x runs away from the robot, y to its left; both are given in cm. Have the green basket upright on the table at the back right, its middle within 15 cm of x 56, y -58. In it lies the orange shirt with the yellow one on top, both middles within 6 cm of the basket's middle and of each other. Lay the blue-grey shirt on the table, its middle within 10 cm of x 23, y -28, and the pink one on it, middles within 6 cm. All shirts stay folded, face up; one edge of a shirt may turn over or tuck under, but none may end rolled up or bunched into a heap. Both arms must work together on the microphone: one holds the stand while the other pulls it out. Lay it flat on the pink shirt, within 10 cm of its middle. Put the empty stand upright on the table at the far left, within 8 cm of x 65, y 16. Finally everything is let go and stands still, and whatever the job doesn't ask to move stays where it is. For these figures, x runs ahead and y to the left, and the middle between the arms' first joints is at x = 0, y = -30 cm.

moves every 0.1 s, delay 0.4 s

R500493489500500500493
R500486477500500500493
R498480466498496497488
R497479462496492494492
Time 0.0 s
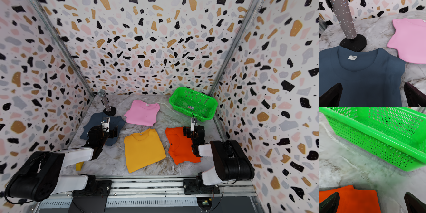C550 R563685359512547588598483496093 L412678357498545589599514495093

R497492469493492494500
R494507470487488491500
R492517472483485488500
R491515471483482486494
R489508474485480485494
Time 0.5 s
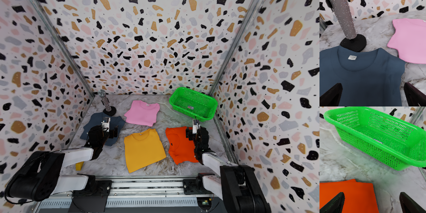C550 R563674350510542590598481498078 L412678357498545589599514495093

R489505476485479484493
R488502478486478484500
R489499478487478484495
R489499477487478484500
R489499477487478485500
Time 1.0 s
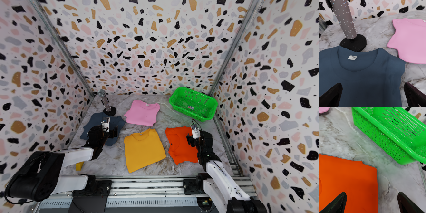C550 R561676340502554584593468518072 L412678357498545589599514495093

R489498476488478485500
R488498476488477485494
R488497475488477485494
R488497476488477485494
R488496475488477485500
